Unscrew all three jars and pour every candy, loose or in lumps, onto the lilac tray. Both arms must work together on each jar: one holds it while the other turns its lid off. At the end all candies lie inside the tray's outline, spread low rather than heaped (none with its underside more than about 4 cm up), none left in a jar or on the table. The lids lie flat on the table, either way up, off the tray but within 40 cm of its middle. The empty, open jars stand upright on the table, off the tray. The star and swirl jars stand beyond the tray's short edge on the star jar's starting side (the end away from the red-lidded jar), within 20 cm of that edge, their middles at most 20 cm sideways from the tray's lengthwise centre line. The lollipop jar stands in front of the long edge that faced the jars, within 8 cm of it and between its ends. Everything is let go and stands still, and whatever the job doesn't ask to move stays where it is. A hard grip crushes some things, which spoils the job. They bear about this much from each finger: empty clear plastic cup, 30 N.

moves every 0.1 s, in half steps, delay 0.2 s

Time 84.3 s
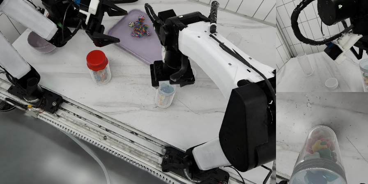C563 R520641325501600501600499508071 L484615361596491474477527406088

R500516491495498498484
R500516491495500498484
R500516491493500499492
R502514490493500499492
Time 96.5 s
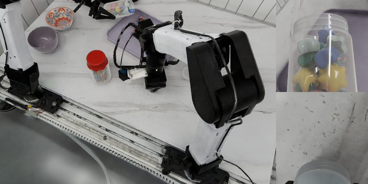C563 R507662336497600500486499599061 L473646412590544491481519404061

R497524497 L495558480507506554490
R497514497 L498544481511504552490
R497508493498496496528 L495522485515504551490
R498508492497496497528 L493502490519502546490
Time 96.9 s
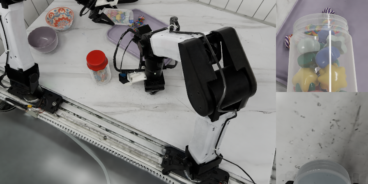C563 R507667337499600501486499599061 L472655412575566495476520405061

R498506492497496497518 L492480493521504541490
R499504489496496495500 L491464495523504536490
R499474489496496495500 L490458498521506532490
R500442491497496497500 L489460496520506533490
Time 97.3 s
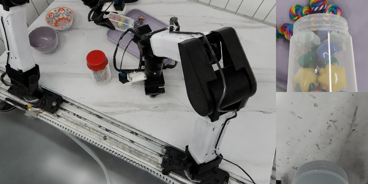C563 R507667338499600501486498599087 L472659411558582501470523407061

R501442493 L490470493511506524490
R501420497 L489472490511506524490
R501410493 L488472488510506522490
R501406493 L490468489510506522490
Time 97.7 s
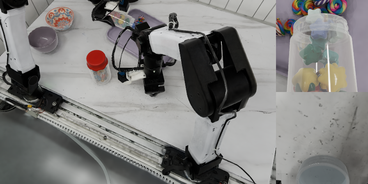C563 R507663337500600500485500599087 L472656412545589510465528411061

R503428492 L493460490513508523490
R505454487 L492456493516508526490
R506474484 L490456492518510529490
R504478489 L490456492519508531490
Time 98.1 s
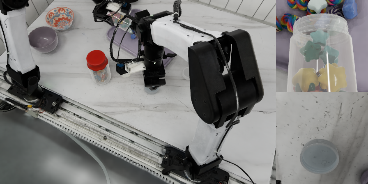C563 R507653338499600500486499599087 L472654412535592516460530413061

R502478495 L487458491520508533490
R500478496 L487458491519508535490
R499478498 L487456491519510535490
R498482501 L488456492518510534490
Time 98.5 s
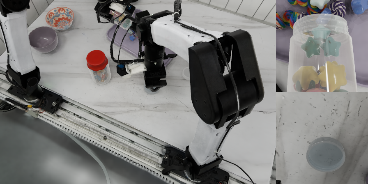C563 R507653336500600498486502599087 L472651412524594523454532417061

R498490501 L487464491512510532490
L483472488511508533490
L483478486509508533490
L482484484507508534490
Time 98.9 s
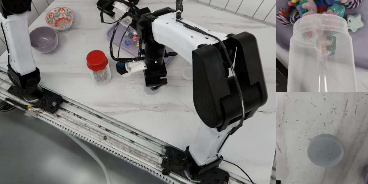C563 R507650336500600500485500599087 L474645413514593533447535423061

L480494485504508531490
L478502486499506527490
L476512487495504522490
L478516486491502519490
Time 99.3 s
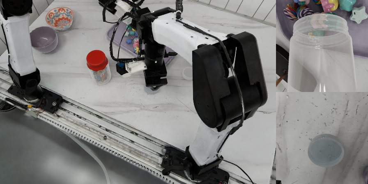C563 R507650336500600500485500599087 L475640413507591540441536428061

L483516486491504518490
L484516485492504515490
L486514484492504512490
L487510486493502510490
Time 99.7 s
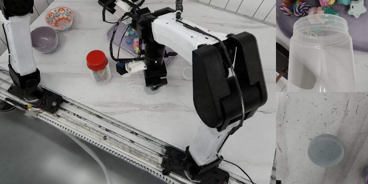C563 R507650336500600500485500599087 L474641413503591540440534428061

L491508491495500504490
L496506495
hold
hold
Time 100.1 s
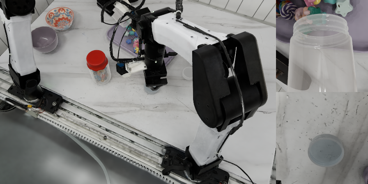C563 R507650336500600500485500599088 L472642411499593537437529428061

hold
R500482504501506513500 L506482489491500486490
R499462507502510528500 L511464477484502474490
R498440510505514544500 L516446464478502462490
R499422512509518553500 L520424458475502452490
R493416508509518558500 L522412452475500446490
R486420504507516558500 L526416442474500444490
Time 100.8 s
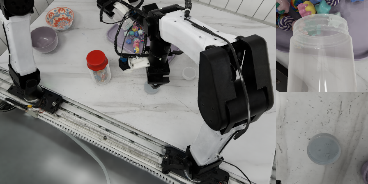C563 R508646337489599501490497599088 L474641408507595529438527426061

R486424504505514559500 L531432433470500445490
R489424505504514562500 L531446424468500444490
R494422507505514564500 L530452422466500445490
R496418506507514563500 L532448426467498443490
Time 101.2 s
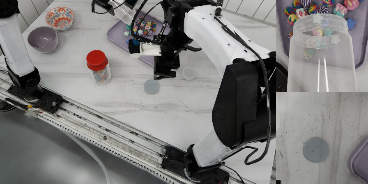C563 R509635339465593509502491600088 L477631400529594518445532423061

R494414507507512563500 L538440430469498442490
R494412505510512564500 L541438430470498439490
R494410505510512564500 L541438430470500439490
R496406506511514566500 L541442430470500439490
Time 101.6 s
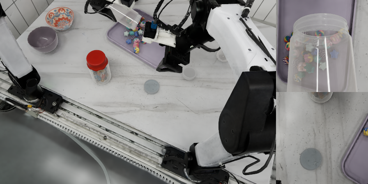C563 R512624342441579518516490598088 L480627387552586502453530417061

R498406505511514566500 L542444430470500439490
R499408507509514566500 L544448429471500437490
R497412508509514566500 L547448425471502437490
R495416509509514566500 L549446424472502436490
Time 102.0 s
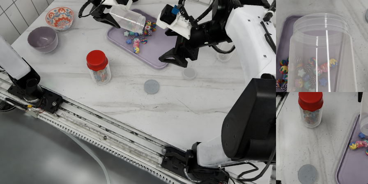C563 R514614343426562526526491596088 L483625378567573493461527412061

R485430509508512560500 L549442431475504437490
R481440511508510551500 L544440442479504441490
R480450514509508544500 L538438454484504446490
R487458515508506532500 L530440470491504458490
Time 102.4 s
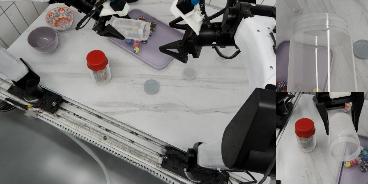C563 R514606345416540535537496593088 L488625366582555484468522408061

R489464514507504525500 L523442474493504461490
R487466510507500521500 L520444477495502465490
R486474504507500519500 L514454474495504469490
R487476501508498516500 L514456474495504471490
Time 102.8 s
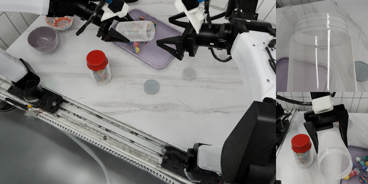C563 R513603347413529541542500591088 L491623362589541482472519406061

R487476501507498515500 L513456476496504473490
R487476501509498514500 L511456475496504473490
R489478501506498513500 L509456476496504473490
R490480498507498510500 L507458481500504476490
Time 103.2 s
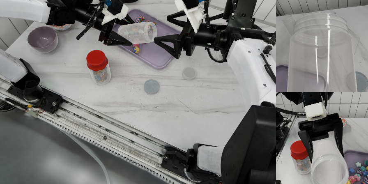C563 R511602348412523542544502590088 L493622358592533480473517405061

R495480498506498508500 L505458487501504479490
R496482495508496507500 L502460490503504483490
R497484493507496506500 L500464491504504485490
R497486493507496506500 L498468490504504485490
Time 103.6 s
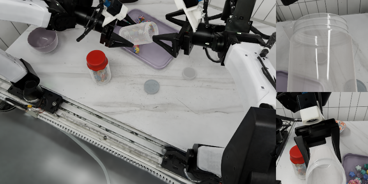C563 R510601349412521543545503589088 L494621357594529480474516405061

R497490493504496505500 L498470490503504488490
R498492496 L498474492504504489490
L500482496503502492490
L501492497
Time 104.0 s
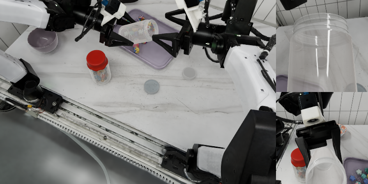C563 R510600348411518542543502590088 L494618356595525479474518405061

hold
hold
R503504501
hold
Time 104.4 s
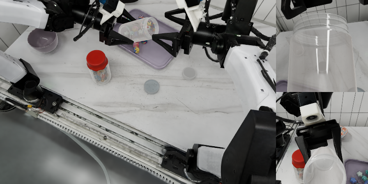C563 R510599348411517542542502591088 L494616356595522479474520405061

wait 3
R481518511
R461534520498502496500
R451542527
R453542537500506496500
R468532541501510497500
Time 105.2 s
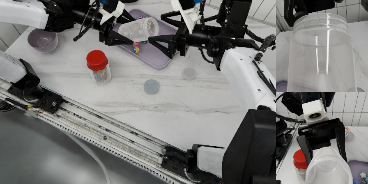C563 R506602348410517539540502591088 L494617356595522479474520405061

R476524540503510497500
R487512530503508497492
R496506524504508498492
R500504520502508499484
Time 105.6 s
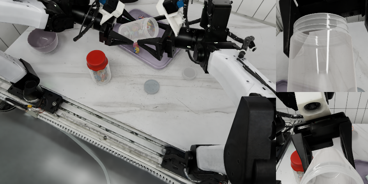C563 R499607351410519539540503591086 L494617356595522479474520405061

R500506515502506499484
R500508513499504498484
R498508510499502498484
R498506505497502499484
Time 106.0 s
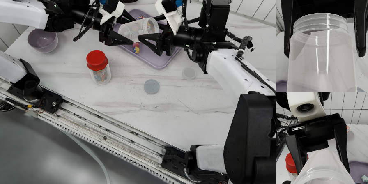C563 R500607353411519542543501590063 L494617355595522478474520405060

R498504505499502498484
R498504505499502498492
R498504505499502498492
R497502503499502498492 L499498503500500500529
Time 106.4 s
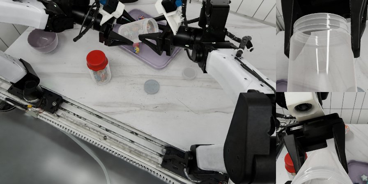C563 R500608353411519542543501590062 L494617355595523479474519405060

L499498503500500500529
R515498493497502493490 L470490507500502500524
R533492487493504485490 L443484511501502502506
R536488483492502484490 L434484511
